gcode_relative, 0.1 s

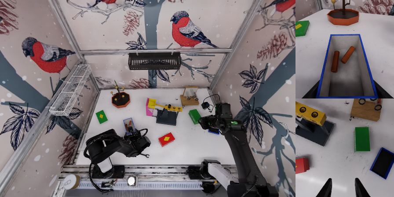R 256 -293 215, 55 15 -82, 26 -97 0, 34. L 259 181 41, 87 33 -37, 36 -93 -1, 70. Camera -121 34 899, 64 2 -77, 1 -100 -2

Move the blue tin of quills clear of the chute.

T1 G91 G1 X0.0 Y0.0 Z0.0 A0.0 B0.0 C0.0 S33.7
T2 G91 G1 X0.0 Y0.0 Z0.0 A0.0 B0.0 C0.0 S59.6
